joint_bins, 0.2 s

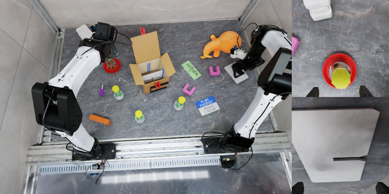R joints -21 129 101 -70 10 -45, 366 -474 38, -19 -11 -98, 42 -91 2, 94. L joints -16 104 82 -39 -18 -32, 449 232 150, 53 17 -83, 35 -94 3, 49. Camera -21 53 804, 34 0 -94, -5 -100 -2

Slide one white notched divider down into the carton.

128 128 127 129 128 128 255 128 128 128 128 128 128 135
